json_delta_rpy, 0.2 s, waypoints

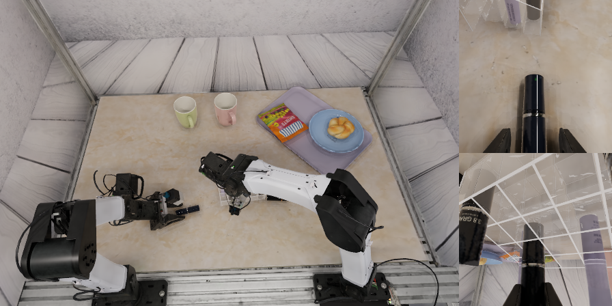R 322 -46 102, 58 -30 -76, 43 90 -3, 19. L 234 184 22, 17 -78 -60, -98 -21 0, 39. Camera -83 26 873, 53 -1 -85, -3 -100 -1

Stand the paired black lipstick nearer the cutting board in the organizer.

{"right": {"position": {"x": 2.8, "y": -0.5, "z": -5.9}, "rotation": {"roll": 0.1, "pitch": 0.0, "yaw": -0.1}, "grip": 0.08}, "left": {"position": {"x": 0.1, "y": 0.8, "z": -5.1}, "rotation": {"roll": 0.7, "pitch": 0.9, "yaw": 0.4}, "grip": 0.43}}
